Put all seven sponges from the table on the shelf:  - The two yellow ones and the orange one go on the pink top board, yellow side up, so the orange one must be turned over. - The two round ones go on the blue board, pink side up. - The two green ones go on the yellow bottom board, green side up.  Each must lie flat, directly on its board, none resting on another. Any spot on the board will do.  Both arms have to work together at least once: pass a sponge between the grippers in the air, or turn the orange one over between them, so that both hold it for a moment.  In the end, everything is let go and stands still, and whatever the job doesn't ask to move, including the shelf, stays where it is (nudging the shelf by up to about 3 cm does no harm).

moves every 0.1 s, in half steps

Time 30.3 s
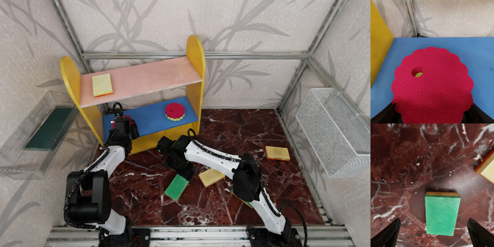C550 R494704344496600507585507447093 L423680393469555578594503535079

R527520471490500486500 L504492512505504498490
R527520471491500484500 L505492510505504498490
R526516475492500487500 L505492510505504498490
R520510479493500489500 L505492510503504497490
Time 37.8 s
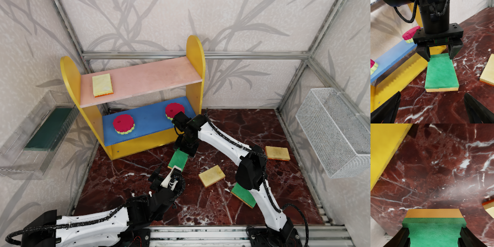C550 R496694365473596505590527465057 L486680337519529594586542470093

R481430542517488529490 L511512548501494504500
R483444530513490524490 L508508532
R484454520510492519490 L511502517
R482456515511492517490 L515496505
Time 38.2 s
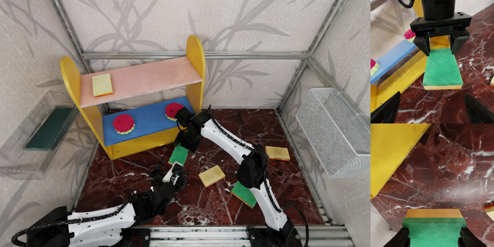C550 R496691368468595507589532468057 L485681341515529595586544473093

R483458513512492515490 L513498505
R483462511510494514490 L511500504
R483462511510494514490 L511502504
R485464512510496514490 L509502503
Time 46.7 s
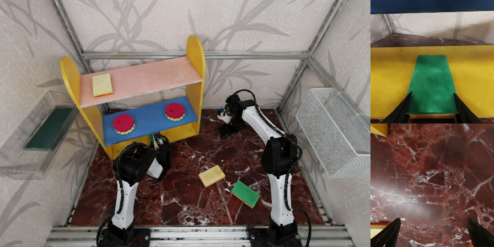C550 R559698396494598517585496553093 L460711396468528590594502533057

R503504499 L499502497
R503504499 L497504497
R500504500 L499504497
L499502497
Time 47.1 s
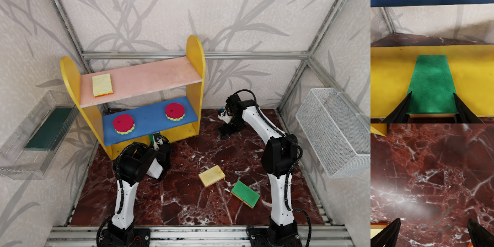C550 R559698396494598517585496553093 L460711396468529590594503533057

hold
hold
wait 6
L498500499500498500531
L498500499500498500531
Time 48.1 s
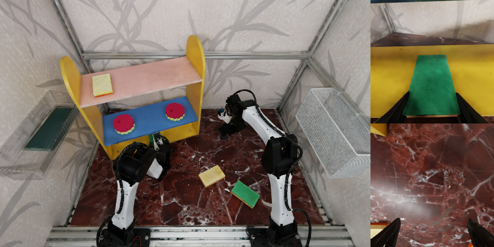C550 R559698396494598517585496553093 L460711395468529590594503533076

L500500500500498500520
hold
L501498490
L504494482
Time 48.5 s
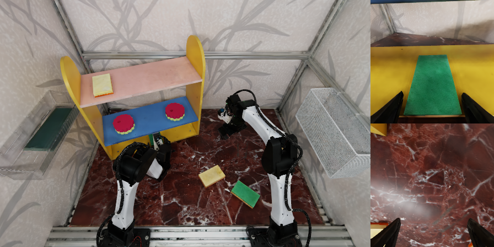C550 R560698396494598517585496553093 L460712395467529590594503534086

L506490464500496500500
L512480453500496500500
L533464435498506499500
L550454424496516501500
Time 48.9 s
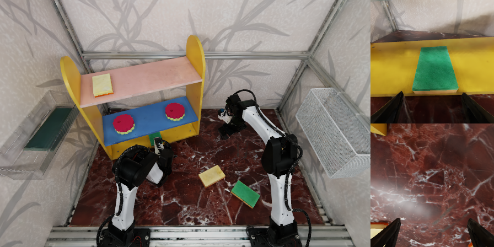C550 R560698396494598517585496553093 L463711386468531589595506532086

L578448417494536500508
L598448416491554501508
L603458419489566502505
L607468425486572504500
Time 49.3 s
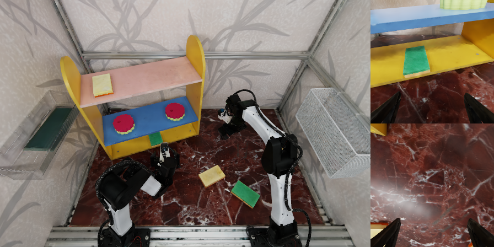C550 R560698396494598517585496553093 L476702373491533594600505508093

L606478429484576503500
L609484426483578505500
L608488421485580505500
L610490418487582506500
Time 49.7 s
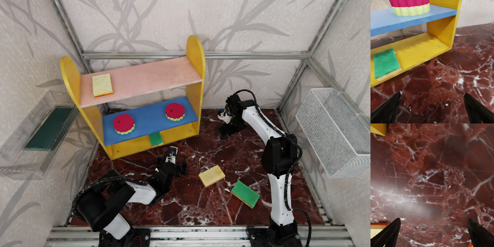C550 R559698396494598517585496553093 L490698362523538590596505473093

L608496415487584506500
L607498413487584506500
L605496412487584506500
L602494409488582504500
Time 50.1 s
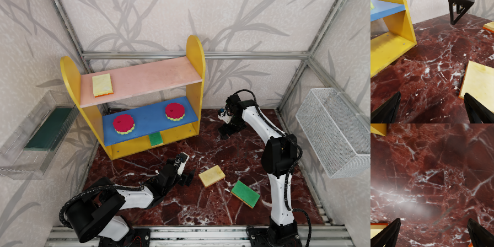C550 R559698396494598517585496553093 L504699351553545572580504440093

L598478420494576500500
L599460431498570495500
L597446454507560487500
L594444467512552483500
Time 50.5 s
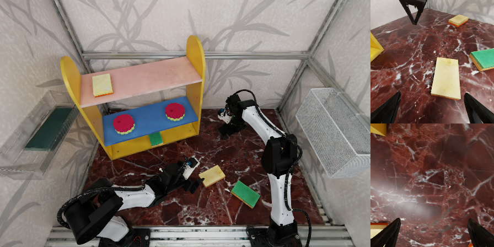C550 R559698396494598517585496553093 L516697343571546553559501419093

L579484481509538486500
L568520492505526491500
L552534497501518496500
L541530498501514498500
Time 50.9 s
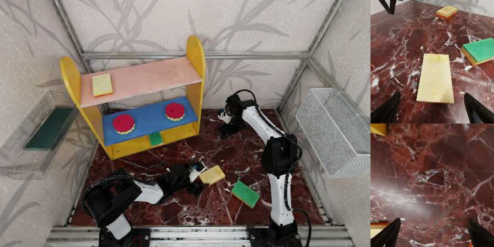C550 R559698396494598517585496552093 L522706341574551544551499414093

L535494502505512491500
L531476502508510488500
L529464502508510488500
L527464501508508488500
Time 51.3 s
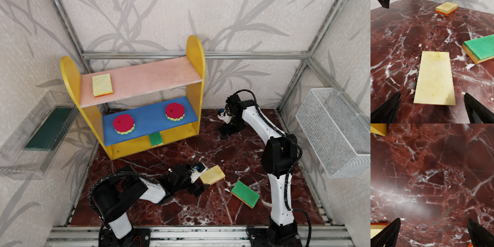C550 R559698396494598517585496552093 L523708341575551543550499414093

L525468500508508490500
L523470500508508490500
L521474501507508492500
L513482500504506495500
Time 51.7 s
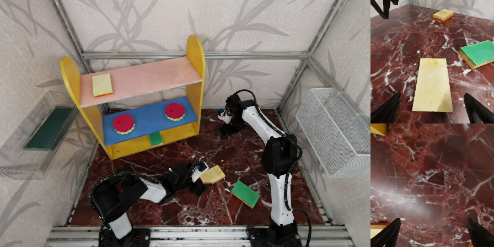C550 R559698396494598517585496552093 L525705341578547542548500412093

L507492498
hold
hold
hold
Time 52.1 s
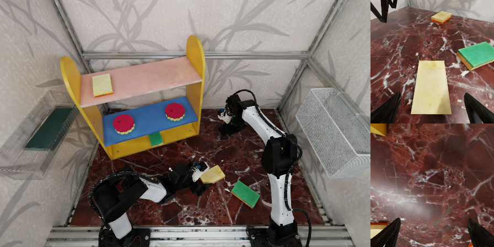C550 R559698396494598517585496552093 L526704341579546541547500412093

hold
L499510502501500498500
L501520504503500497500
L502534507
L500544506
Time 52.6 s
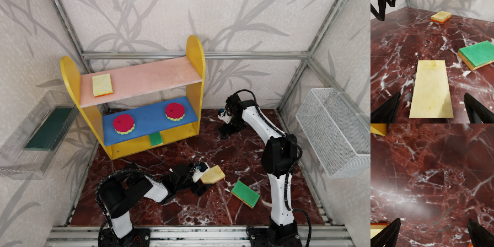C550 R559698396494598517585496552093 L527708342579545541546500411093

L500540506
L500532506
L501526504
L501524504500500500500
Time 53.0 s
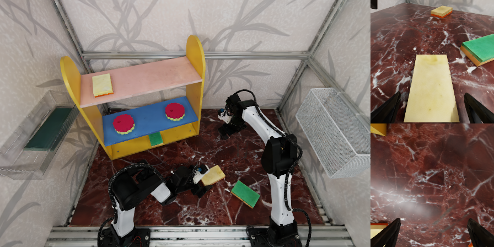C550 R559698396494598517585496552093 L528713342579545541546500411093

L499522504
L499522504497498501500
L499514504
L499510504
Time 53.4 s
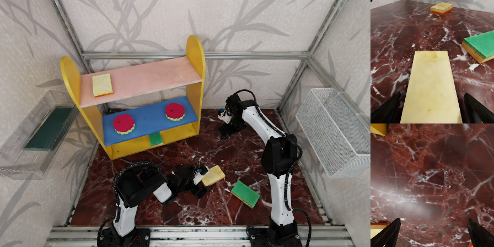C550 R559698396494598517585496552093 L528715342579546541546500411093

L497506503
L497506503
L497508503
L495508502
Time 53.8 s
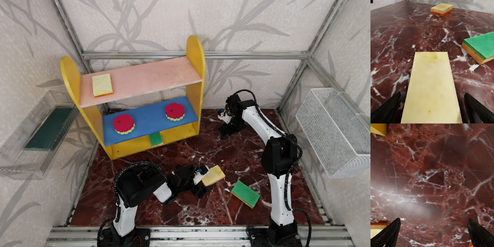C550 R559698396494598517585496552093 L528715342579546541546500411093

L495508502
L497504503
L497504501
hold
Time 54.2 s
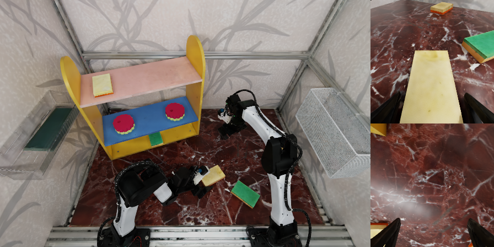C550 R559698396494598517585496552093 L528716342579546541546500411093

hold
hold
hold
R512500496498494499500 L498502499500500500460
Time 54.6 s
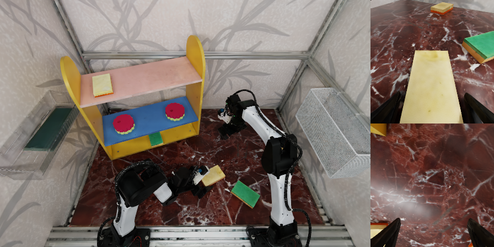C550 R559698396494598517585496553093 L528716342579546541546500411085

R522500493497488497500 L498502499500500500460
R539500486494478494500 L498502499500500500470
R553498481491470490500 L498502499499500502489
R569496471489460488500 L497498497499500504490
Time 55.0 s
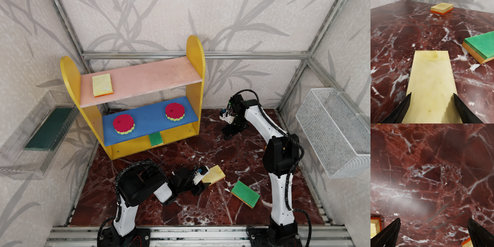C550 R565698396496599514580495559093 L528716342579546541546500411057

R578494464488452485500 L493494495496500505490
R588490461486448485500 L488484492492500510490
R595484459487446483500 L483476488488500515490
R601476459490446481500 L475450491487494519490
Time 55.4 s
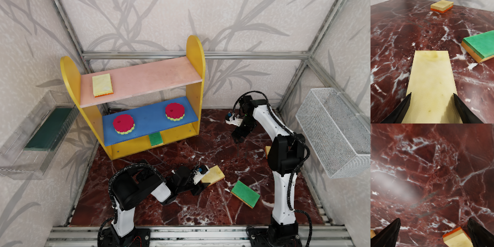C550 R578700393499600507566495575093 L527713341577549540546499411057

R601472459490446481500 L466434499486486521490
R602472457490446481500 L462398516492476516490
R601472459491446482500 L457374527498468512490
R600474457490446481500 L448364533503460510490
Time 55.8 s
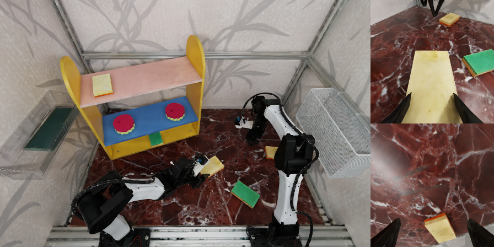C550 R593699390505600504548494587093 L524693345572550549555501417057

R600476457489448483500 L441364534503456510490
R593478459489450483500 L434368536503452510490
R589480457486454485500 L432368536503452510490
R579482462488458485500 L429366532505452510490
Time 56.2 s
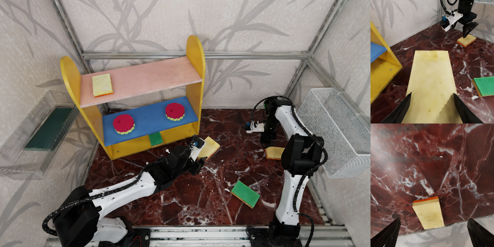C550 R608699387511599501530496595093 L518669353560545566572505431057

R573482468490462486500 L428362530506452508490
R562490473494468487500 L424362530506452508490
R556498479496474488500 L419360531504450508490
R544510484499480491500 L412364533504450508490
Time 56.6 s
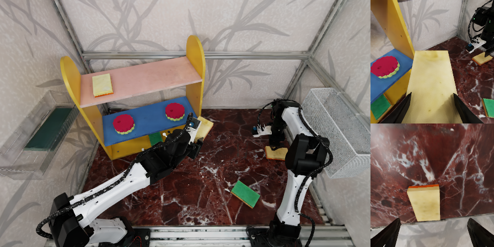C550 R617700385515599499518498598093 L511643359545539580586508449057

R536518487500486494500 L406370537502448507490
R525524483499490496500 L402394550497448509490
R517524483498492495500 L400412560494448511490
R512518479497494497500 L399426570490450511490
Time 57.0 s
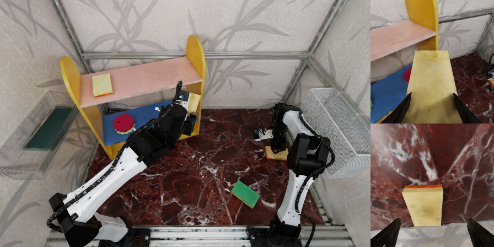C550 R619706384516599499515499599093 L500620369524535591596507472057

R508514477495494496500 L401430576488452511490
R507504479495496496500 L401440588487456506490
R509496480497496497500 L400452596487460502490
R509492482 L400474598487464500490
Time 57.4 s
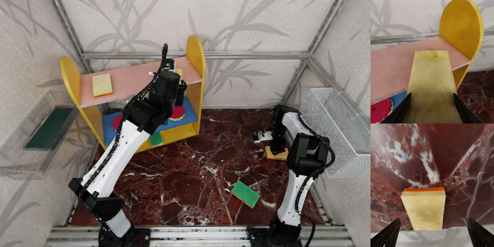C550 R619709384516599498515499599093 L486605388503534594600504495057

R507492481497496497500 L404486598491468497490
R507490481 L421504580493476495490
R507490481 L433512570495482496490
R506488483 L451524549494490498490
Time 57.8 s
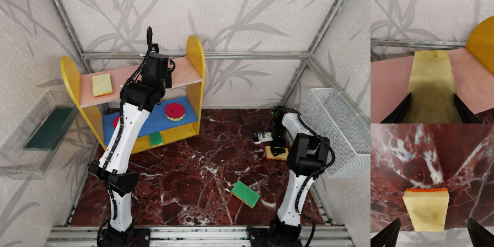C550 R620709383516599497513501599093 L473604405489534593599501511057

R506486489 L463524538497494497490
R503488492 L478528522
R500496494 L488524515498500499490
R498502493 L494514504
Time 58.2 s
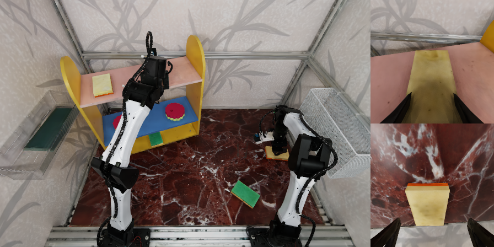C550 R621707382517598498513499599093 L470613411486539591599503514057

R498504495 L491490495505502498490
L489482488505502498490
L486488485
L487488483
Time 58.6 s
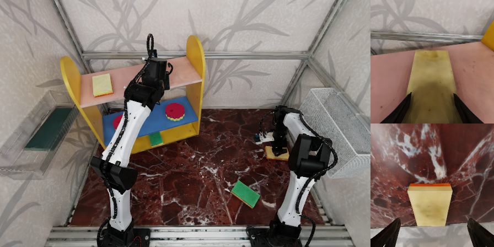C550 R620707381517598497513500599093 L470615412487538592599502513057

L488488481
L488488481
L488488481
L488488481
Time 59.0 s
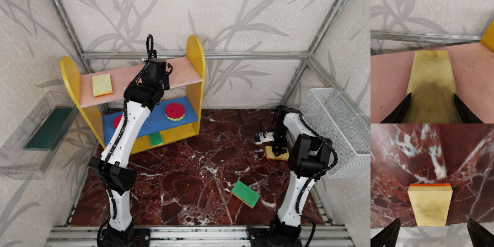C550 R620707381517598497513500599093 L470615412487537592599501513057

L488488481
L488488481
L491490484
L496494488
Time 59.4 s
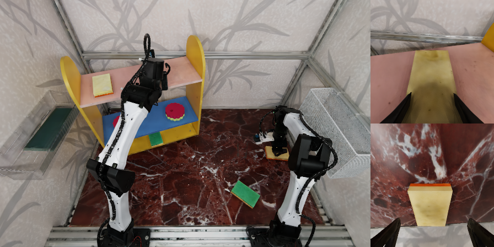C550 R620707381517598497513500599093 L468613410487537592599501513057

L500498494
hold
hold
hold
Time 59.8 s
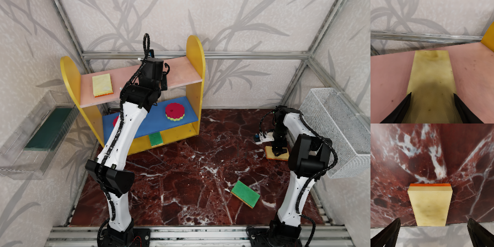C550 R620707381517598497513500599093 L468613410487538592599502513057

hold
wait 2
R495518502 L502500501500500500531
R490534503504500499500 L501502503500500500531
R489550500 L501502503500498500520
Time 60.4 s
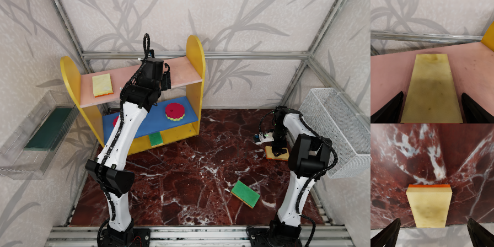C550 R620709381517598497513500599093 L468613410487538592599502513086

R491558497
R492544506
R495536509
R496534505502500501500
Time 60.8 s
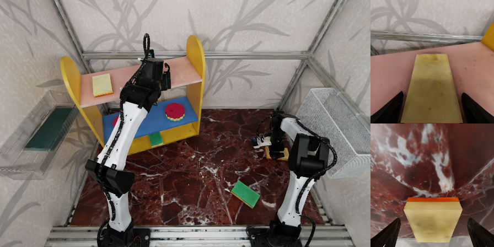C550 R620715380517598498513500599093 L468613410487538592599502513086

R497534497
R497526497
R496526494
R497520497
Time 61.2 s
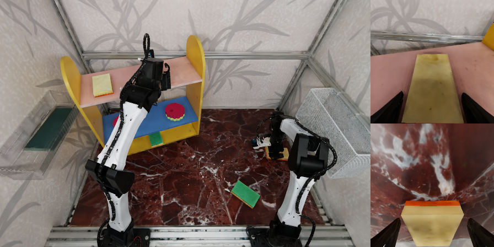C550 R620717381518598499513499599093 L468613410487538592599502514086

R498520495
R496520494
R496520494 L501504503
R498518495 L501504503
